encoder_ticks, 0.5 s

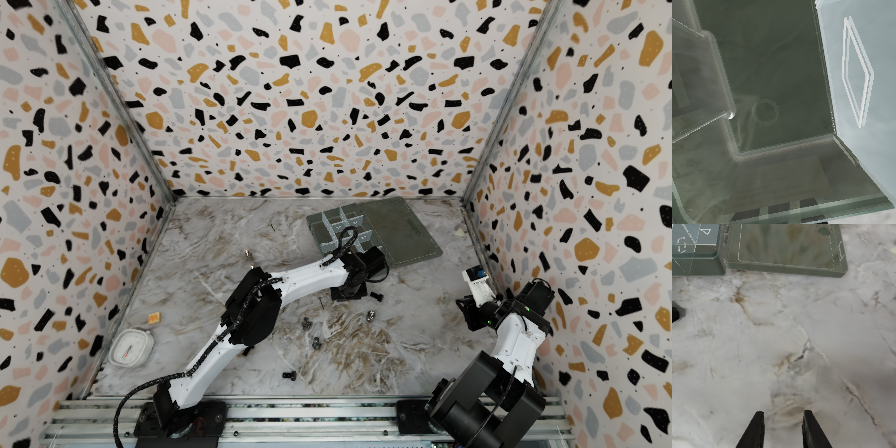R joints -45 66 38 -38 -40 -56, 246 -397 123, 68 24 -69, 33 -94 0, 25. L joints -55 143 122 -62 -13 -62, 324 -91 20, 26 4 -97, 14 -99 0, 25. Camera -131 -47 883, 65 -2 -76, -1 -100 1
1535,2797,2482,1614,1589,1413,25,1422,3674,3436,1341,1895,1342,25

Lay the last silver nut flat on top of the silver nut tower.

1535,2797,2482,1614,1589,1413,25,1423,3676,3429,1349,1895,1350,24
